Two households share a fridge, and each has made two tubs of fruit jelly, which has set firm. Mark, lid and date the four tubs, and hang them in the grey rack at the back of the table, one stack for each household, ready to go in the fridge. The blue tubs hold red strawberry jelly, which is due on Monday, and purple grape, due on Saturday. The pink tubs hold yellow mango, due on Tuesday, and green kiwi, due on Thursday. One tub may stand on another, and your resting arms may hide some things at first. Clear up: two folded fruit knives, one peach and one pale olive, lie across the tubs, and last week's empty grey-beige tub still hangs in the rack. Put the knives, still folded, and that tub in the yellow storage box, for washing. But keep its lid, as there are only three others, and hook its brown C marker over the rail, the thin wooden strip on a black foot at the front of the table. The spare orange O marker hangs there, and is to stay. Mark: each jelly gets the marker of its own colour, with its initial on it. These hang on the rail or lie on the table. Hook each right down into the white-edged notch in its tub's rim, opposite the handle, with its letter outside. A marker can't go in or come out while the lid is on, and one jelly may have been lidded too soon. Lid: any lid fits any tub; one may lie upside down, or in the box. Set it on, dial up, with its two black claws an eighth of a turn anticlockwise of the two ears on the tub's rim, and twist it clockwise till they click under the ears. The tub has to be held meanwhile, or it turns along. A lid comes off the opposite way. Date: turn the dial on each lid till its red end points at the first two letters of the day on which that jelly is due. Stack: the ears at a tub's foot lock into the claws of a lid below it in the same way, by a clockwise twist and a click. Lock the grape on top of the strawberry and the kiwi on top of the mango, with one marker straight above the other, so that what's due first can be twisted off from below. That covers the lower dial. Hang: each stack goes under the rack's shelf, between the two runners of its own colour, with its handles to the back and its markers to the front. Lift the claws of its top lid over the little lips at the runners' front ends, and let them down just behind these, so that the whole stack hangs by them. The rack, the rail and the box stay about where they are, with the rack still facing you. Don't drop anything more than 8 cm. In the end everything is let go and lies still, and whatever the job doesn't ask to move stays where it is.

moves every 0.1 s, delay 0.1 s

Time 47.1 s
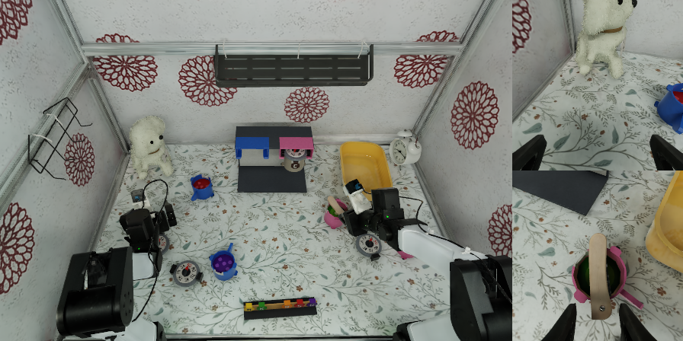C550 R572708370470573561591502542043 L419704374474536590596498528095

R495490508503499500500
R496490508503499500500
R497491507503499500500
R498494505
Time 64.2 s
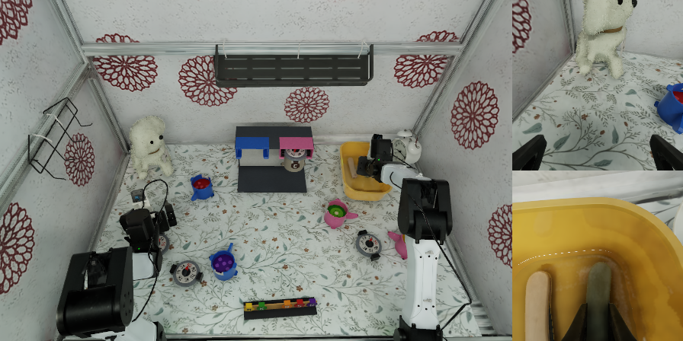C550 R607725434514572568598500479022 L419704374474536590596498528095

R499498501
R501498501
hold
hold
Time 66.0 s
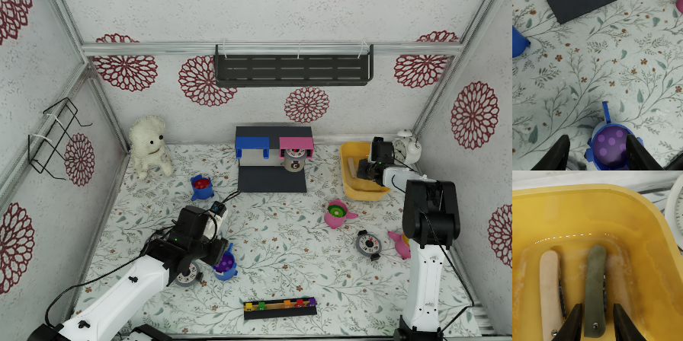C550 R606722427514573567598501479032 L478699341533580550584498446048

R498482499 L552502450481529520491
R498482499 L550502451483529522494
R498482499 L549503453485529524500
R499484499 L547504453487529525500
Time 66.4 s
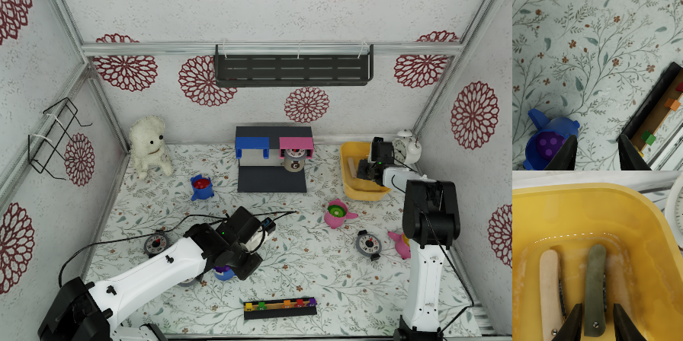C550 R605722427514573567598501479032 L501698327532592523560499420036

R499487499 L545505454489529526500
R500494498 L545507457491528527500
R500502498 L545508460493528527500
R500506498 L540514470495525523500
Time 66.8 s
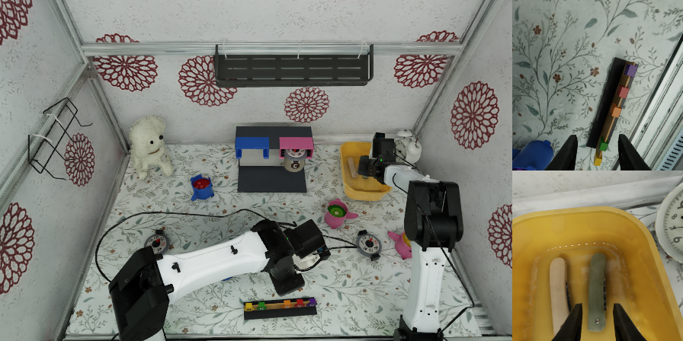C550 R605716427515570570598501479032 L525699314519598505531499405036

R500506498 L532519479497522520500
R500504499 L515524490498515515500
R500504500 L505526501500509511500
R500503500 L493522502500505509500
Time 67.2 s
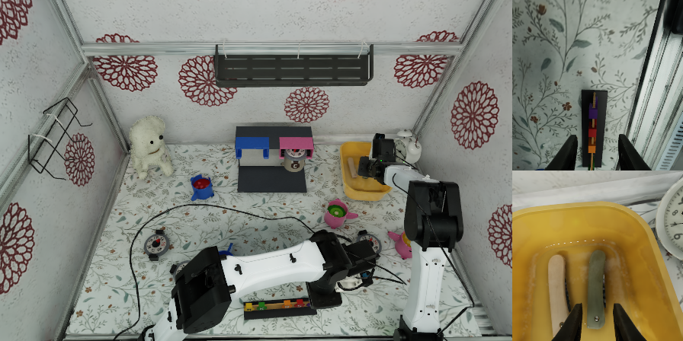C550 R605717427515571569598500479032 L542705308508600500510499401036

R500502501 L490517502500503507500
R500502501 L491511501500502506500
R500502501 L490510501500502506500
R500502501 L489509500500501506500
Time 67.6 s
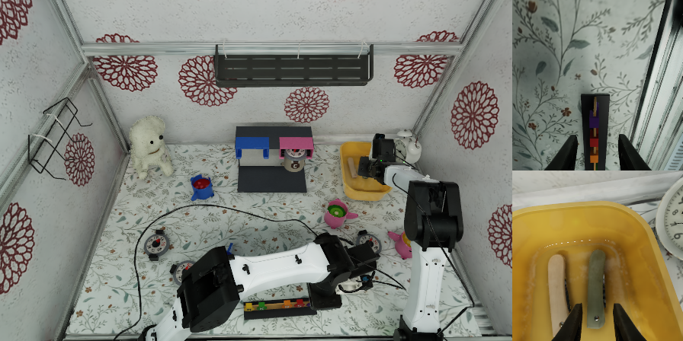C550 R605717427515571569598500479032 L542708308506600500508500400036

R500502501 L489509500500501506500
R500502501 L488509500499501506500
L488509500499501507500
L489508500499501506500
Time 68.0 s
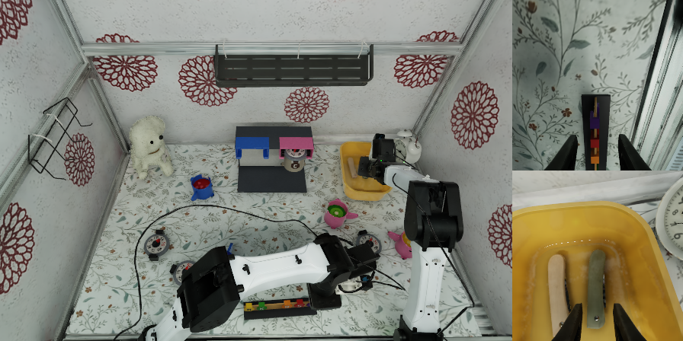C550 R605717427515571569598500479032 L542708309505600500507500400036

L491506500499500505500
L493503500500500503500
L496501500
L497500501
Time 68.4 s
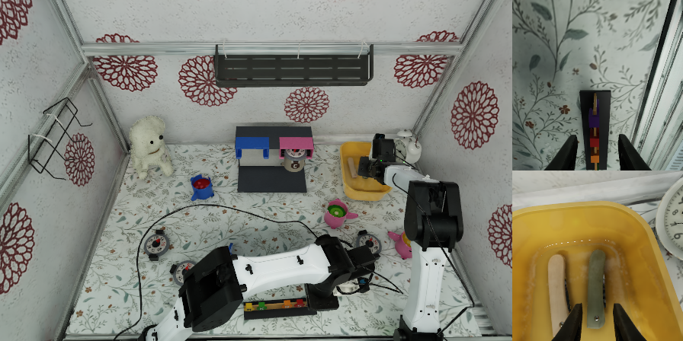C550 R605717427515571569598500479032 L540710308501600500506500400036

hold
hold
hold
hold
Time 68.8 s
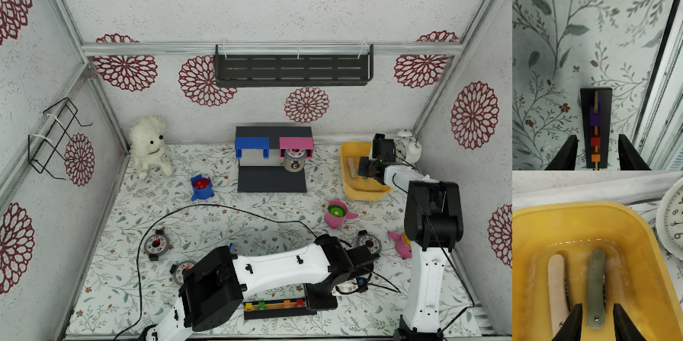C550 R605717427515571569598500479032 L539710309500600500506500400036

hold
hold
R500498501
R500498501
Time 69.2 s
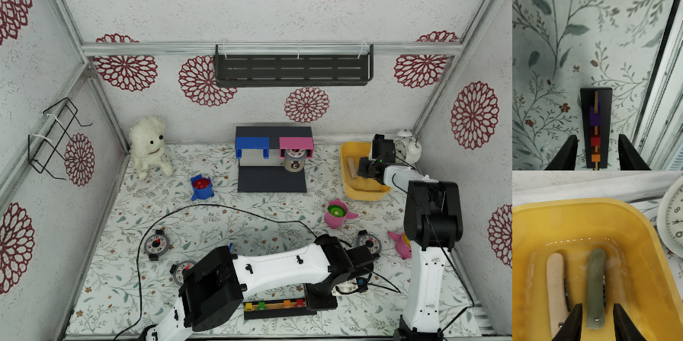C550 R605718427515572568598500479032 L539711309500600500506500400036

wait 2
L504507502500499498500
L507515505501498497500
L506520505500498497500
L505521504500498498500
L503518503
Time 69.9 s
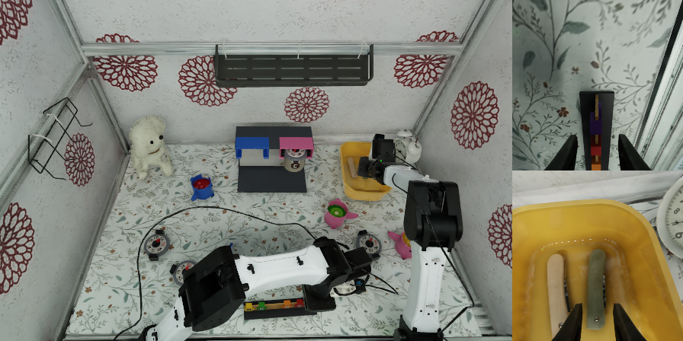C550 R605718427515571568598500479032 L539714309500600500507500400036

L502516501500499500500
L503512501
L504508501
L504507501
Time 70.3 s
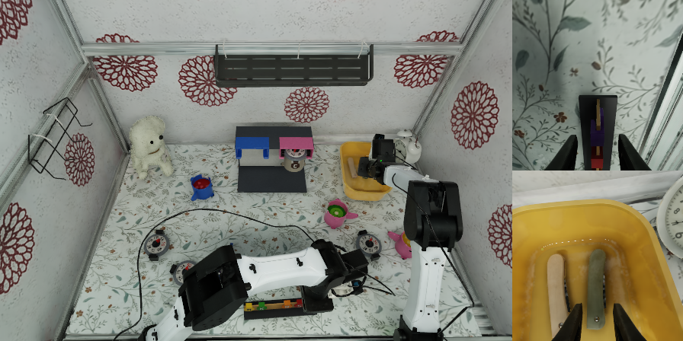C550 R605718427515571568598500479032 L538717309501600500507500400036

L503507501
L502507501
L502507501
L502506500
L502504500
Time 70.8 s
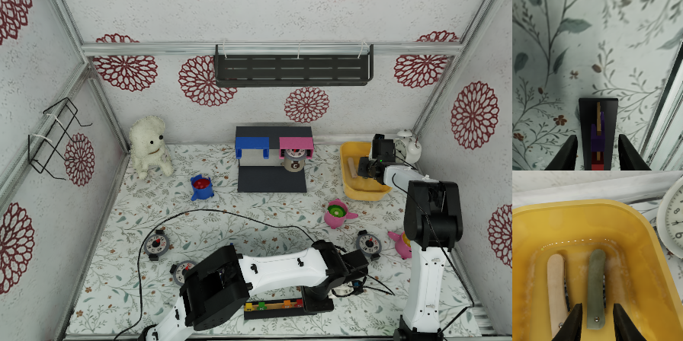C550 R605718427515571568598500479032 L539718309501600500507500400036

hold
hold
hold
hold
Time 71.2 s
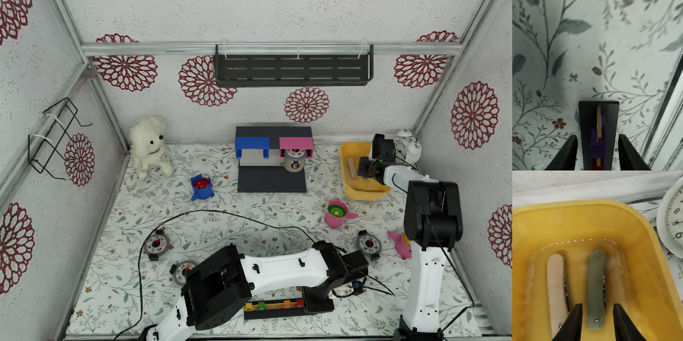C550 R605718427515571568598500479032 L539719309500600500508500400036

L500499500500500500463
L500499500500500500463
L500499500500500500485
L500499500500500500490
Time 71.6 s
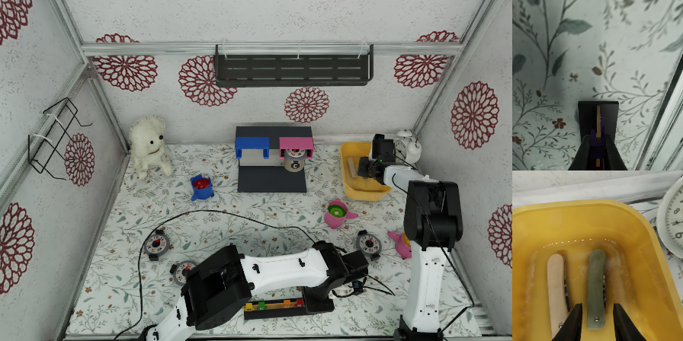C550 R605718427515571568598500479032 L539719309500600500508500400010

L500499500500500500490
L500499500500500500490
L496479499
L493458498
L492445499500503499490
L492438501501505498490
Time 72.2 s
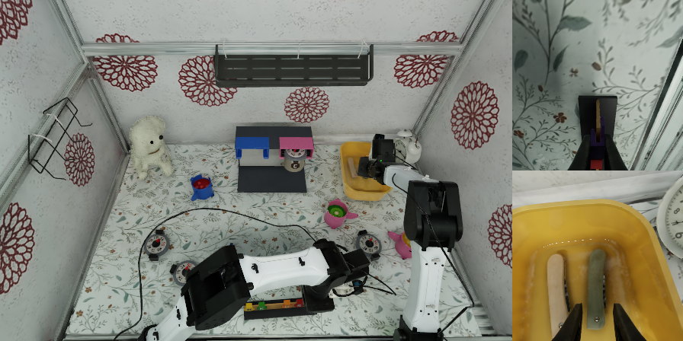C550 R605718427515571568598500479032 L539716309499600499508500400011

L477443505501508498490
L462452508501510498490
L440462513501513498490
L427469515502516498490
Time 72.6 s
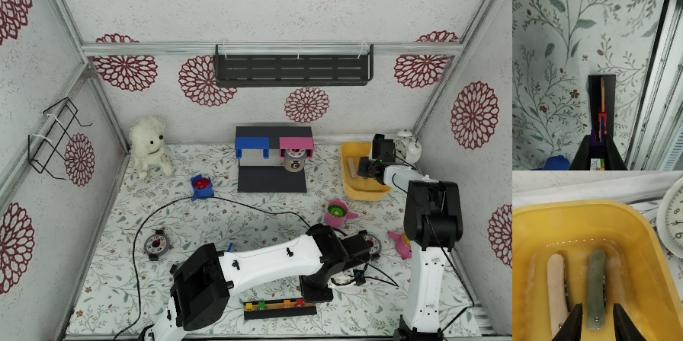C550 R605718427515571568598500479032 L534702311502600501503501400011

L420476514502518498490
L420480514502520498490
L420486512502521498490
L419490511501522499490
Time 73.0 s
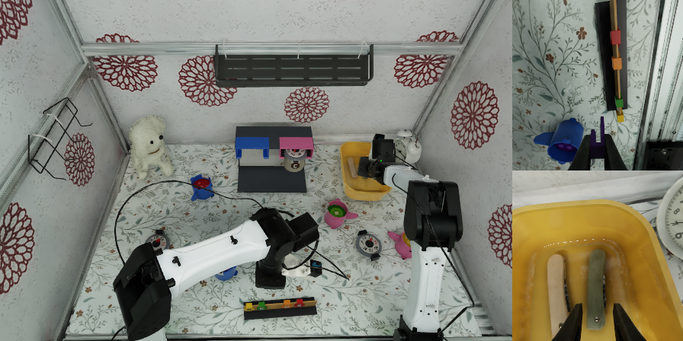C550 R605718427515571568598500479032 L507695316501600500492501400011

L425495513503522499490
L431499515504522498490
L449508514505519498490
L465515515505517498490
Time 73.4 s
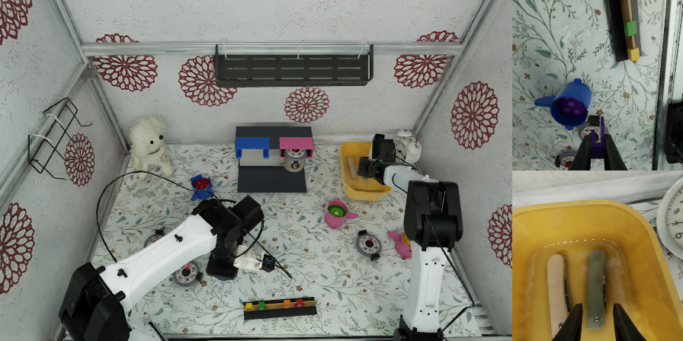C550 R605718427515571568598500479032 L482695322501600502480502402011

L486523511502514499490
L498529509499510500490
L501524505498507500490
L501520501498504500490
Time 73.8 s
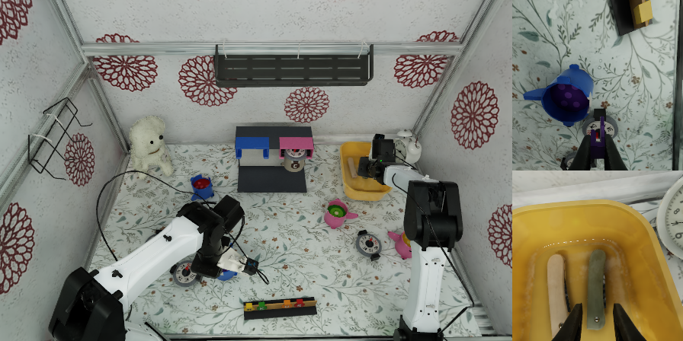C550 R605718427515571568598500479032 L475702324500600502471502404011

L500509500499503499490
L500504499
L500502499
L500502498
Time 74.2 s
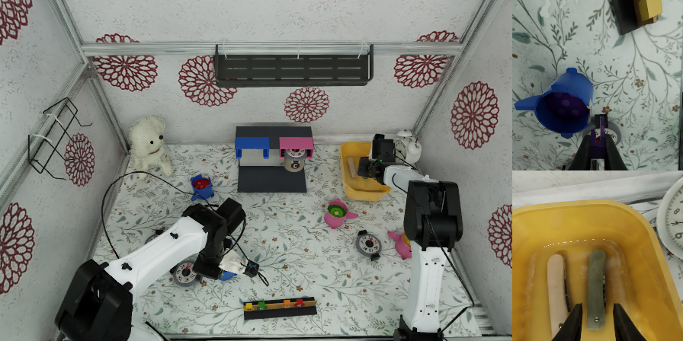C550 R605718427515571568598500479032 L475705325500600501469501405011

L499502498
L499501497
L499501497
L500501497
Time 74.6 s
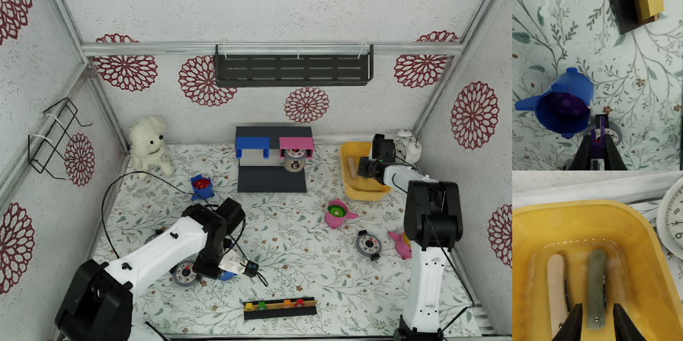C550 R605718427515571568598500479032 L475706325500600501468500405011

L501500498
L501499499
L502498499
L501498499
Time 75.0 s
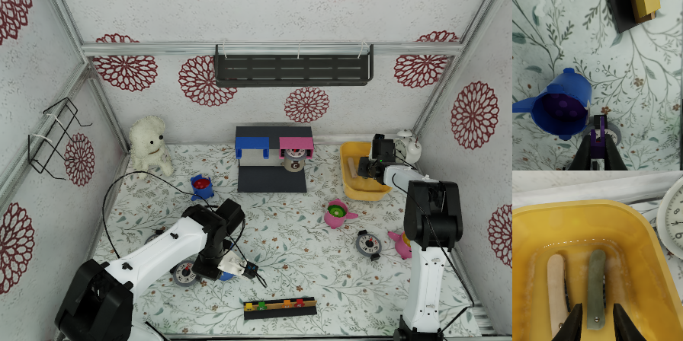C550 R605718427515571568598500479032 L475706325499600500467500405011

L501498500
hold
hold
hold
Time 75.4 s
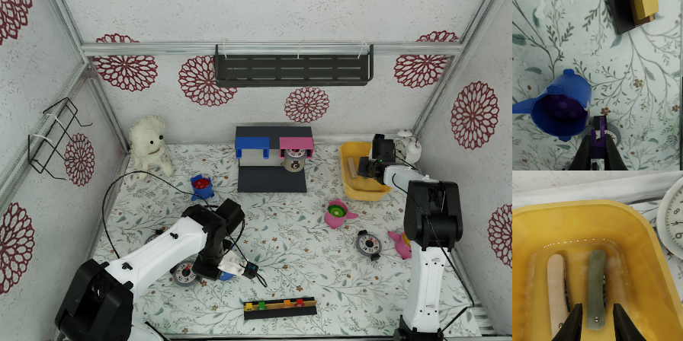C550 R605718427515571568598500479032 L475706324500600499467500405011

L502505507502500499490
L503513514503499498490
L502517512501499499490
L500519507499500501490
L500514503
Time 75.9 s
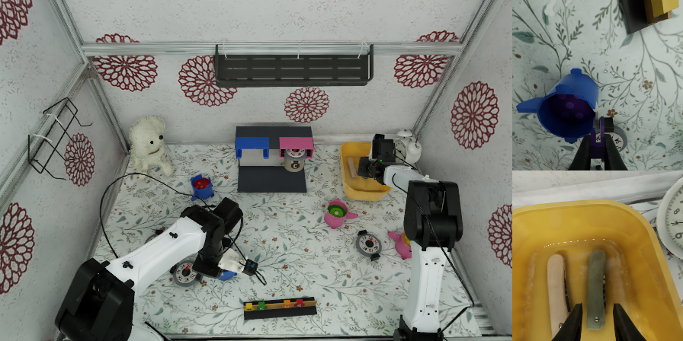C550 R605718427515571568598500479032 L475708327502600502469502405011

L500510501
L500507501
L500506500
L499506499
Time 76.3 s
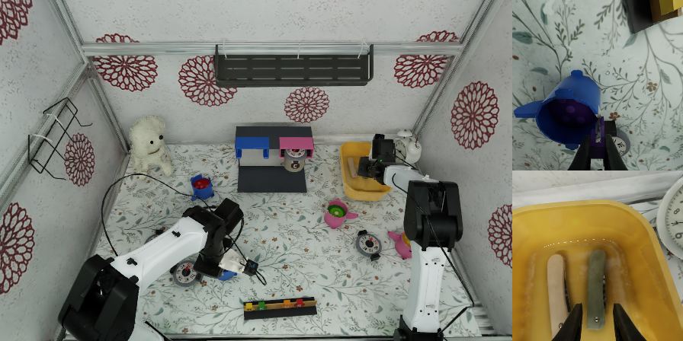C550 R605718427515571568598500479032 L475709328502600502468502405011

L499507499
L499506499
L500504500
hold
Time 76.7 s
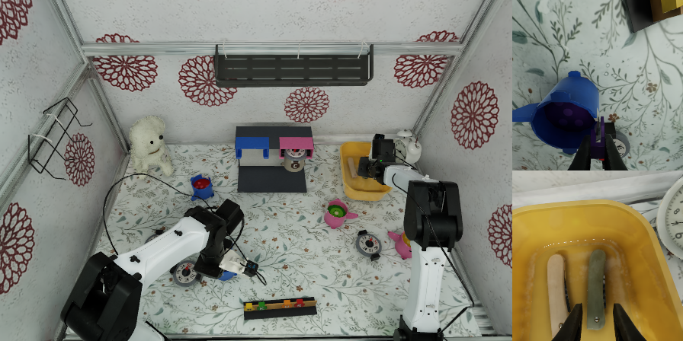C550 R605718427515571568598500479032 L475711327501600500468501405011

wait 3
L501505502
L503510505502500499490
L503514504
L502516503
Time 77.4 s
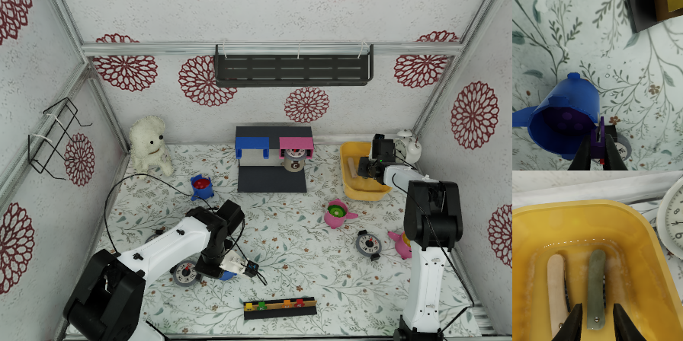C550 R605718427515571568598500479032 L476713328501600500468500405011

L501514501501500500490
L500513500500500500490
L500508500
L500504500
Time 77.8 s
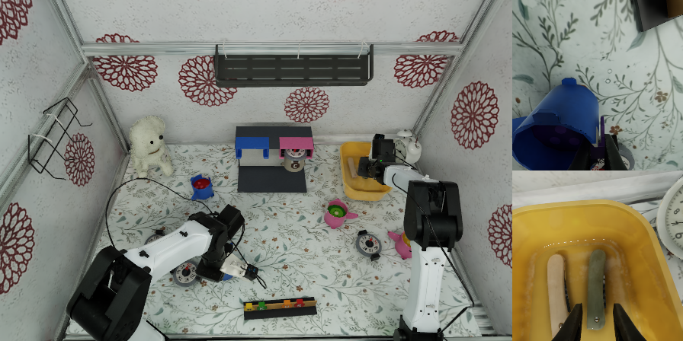C550 R605718427515571568598500479032 L475717327501600500468500405011

hold
hold
L500501500500500500518
L500501500500500500518
L500501500500500500515
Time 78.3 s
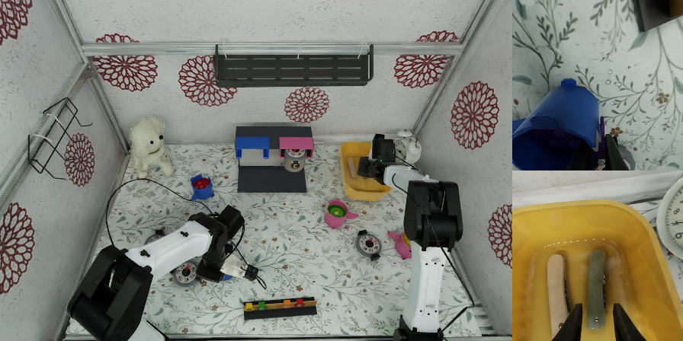C550 R605718427515571568598500479032 L475718327501600500468500405019

hold
hold
hold
L499481496499499499500
L498463493497498498500
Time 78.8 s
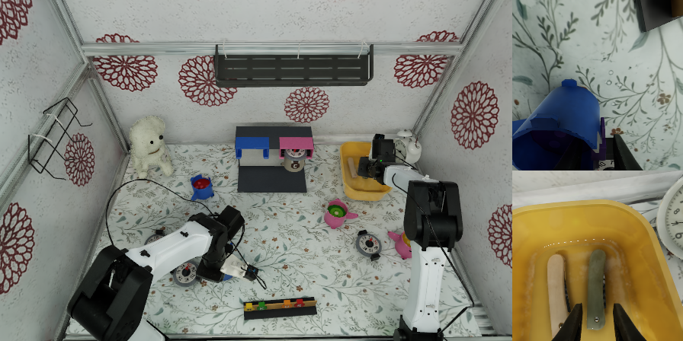C550 R605718427515571568598500479032 L475718327501600500468500405027

L495455504496494495506
L493454518496491491506
L483462538495486488523
L477469551495485486520
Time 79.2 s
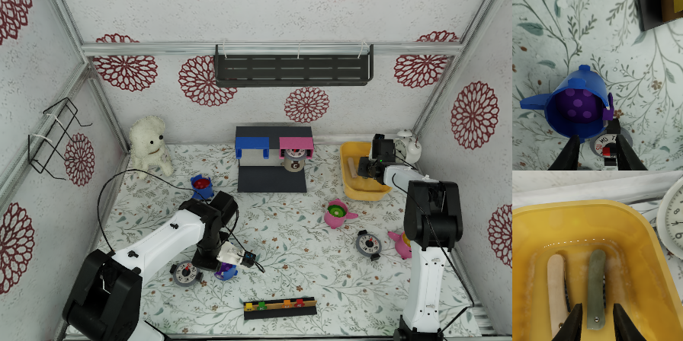C550 R605718427515571568598500479032 L473707332506600499476501403037

L475476563495484484529
L476479567497484483519
L478482567497483482528
L479484567498481481518
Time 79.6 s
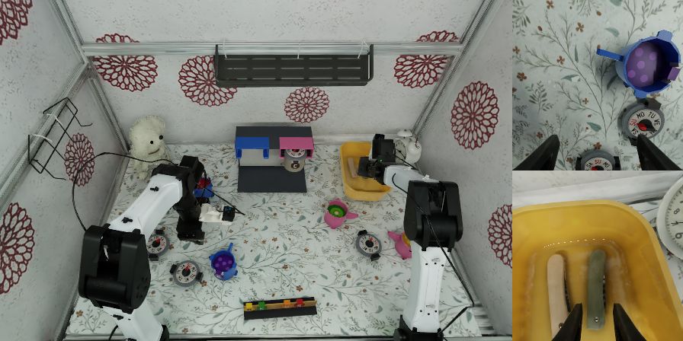C550 R605718427515571568598500479032 L462701355520598500498500400074

L480486567498481481516
L480487568499481480507
L483490571500481481500
L485493572502481482500
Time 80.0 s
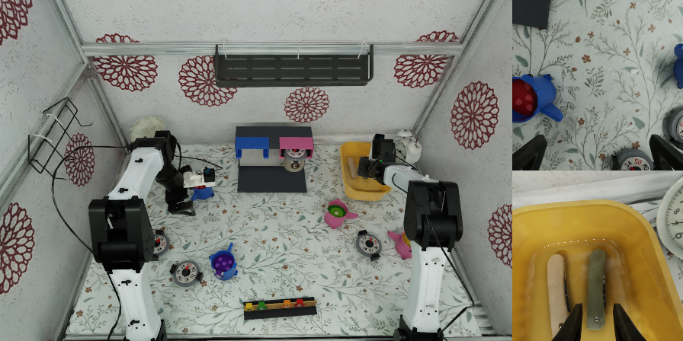C550 R605718427515571568598500479032 L452699380535593507518500402094

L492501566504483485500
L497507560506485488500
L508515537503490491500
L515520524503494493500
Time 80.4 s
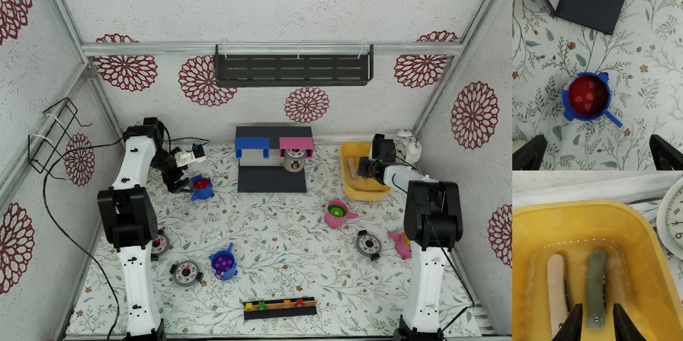C550 R605718427515571568598500479032 L446703401543588518534502406094

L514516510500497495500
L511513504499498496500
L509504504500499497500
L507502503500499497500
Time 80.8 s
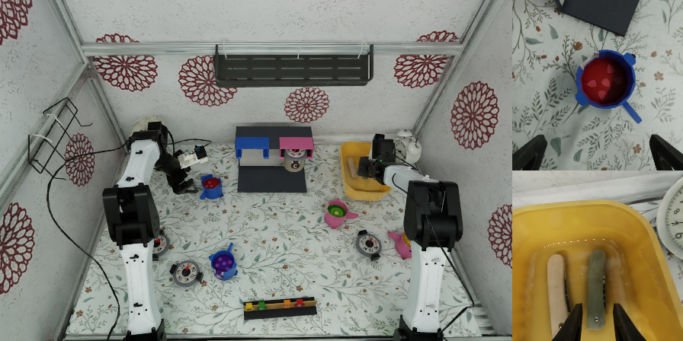C550 R605718427515571568598500479032 L448709404544588519538501407094

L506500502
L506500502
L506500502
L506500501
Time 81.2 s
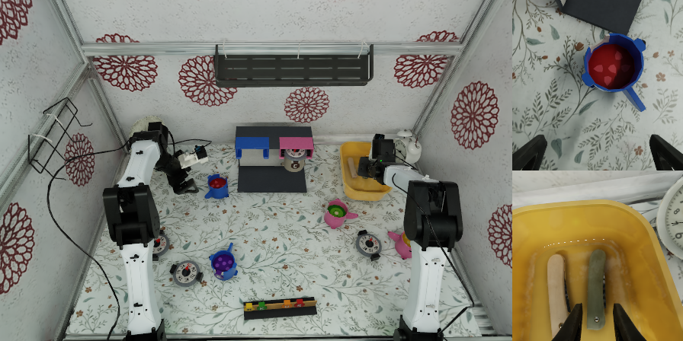C550 R605718427515571568598500479032 L448709404545587519538501408094

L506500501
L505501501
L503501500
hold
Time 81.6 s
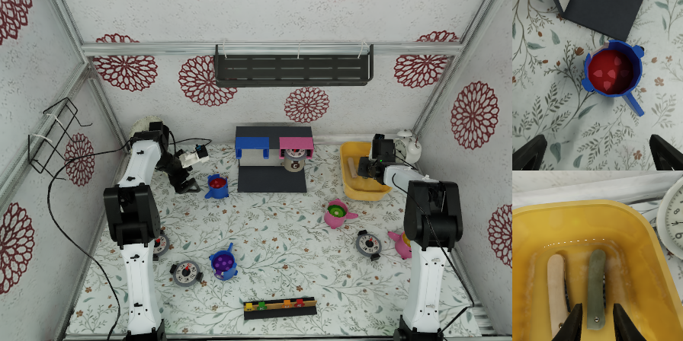C550 R605718427515571568598500479032 L449708404546586520538500408094

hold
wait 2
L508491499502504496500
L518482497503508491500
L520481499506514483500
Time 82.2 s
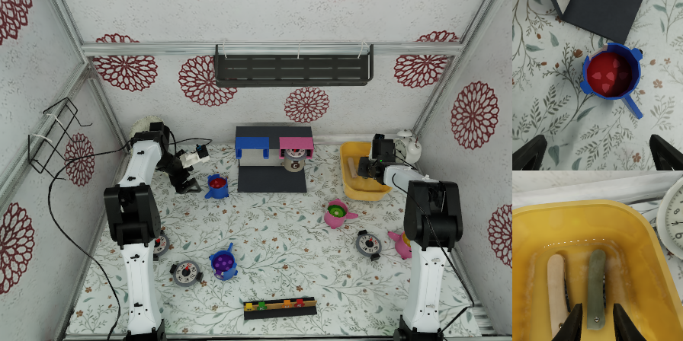C550 R605718427515571568598500479032 L450708404548585519538499407094

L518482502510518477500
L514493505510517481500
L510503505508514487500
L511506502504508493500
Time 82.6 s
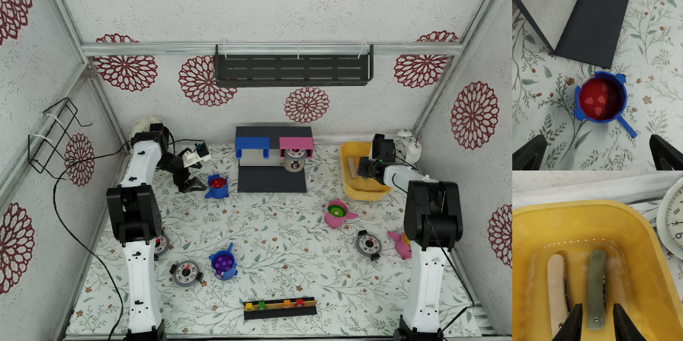C550 R605718427515571568598500479032 L456707405565574516525499403094

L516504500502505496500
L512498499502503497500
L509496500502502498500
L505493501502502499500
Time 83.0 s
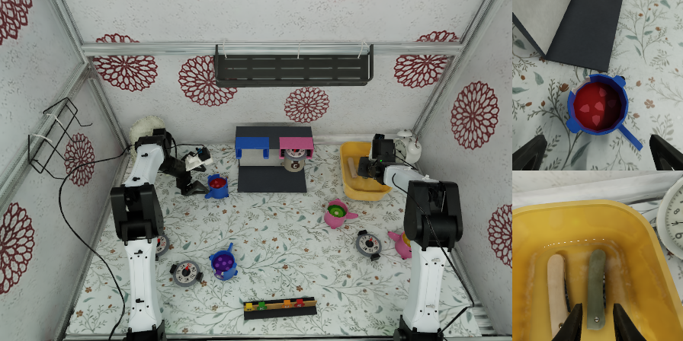C550 R605718427515571568598500479032 L459711405569571513521498402094

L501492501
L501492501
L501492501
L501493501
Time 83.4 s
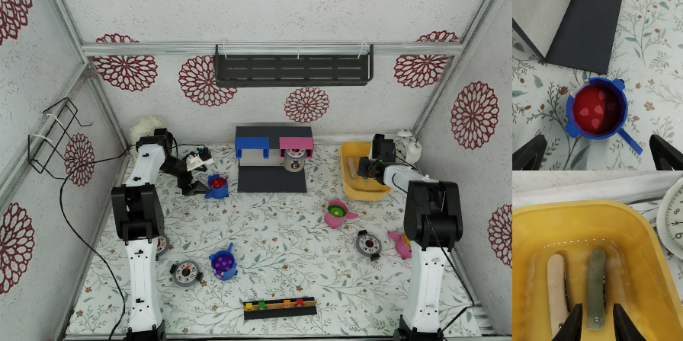C550 R605718427515571568598500479032 L459711406569571514520499402094

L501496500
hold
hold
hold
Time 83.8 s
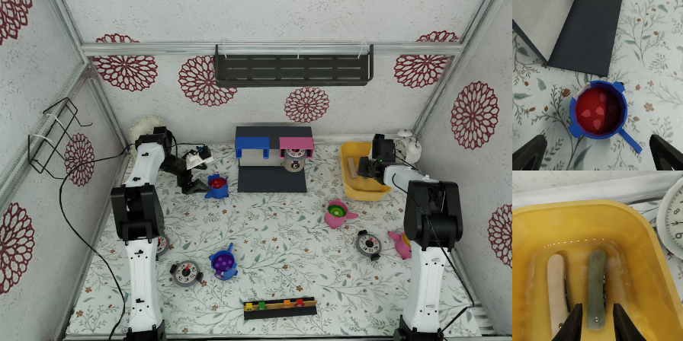C550 R605718427515571568598500479032 L460709406570570514520500402094

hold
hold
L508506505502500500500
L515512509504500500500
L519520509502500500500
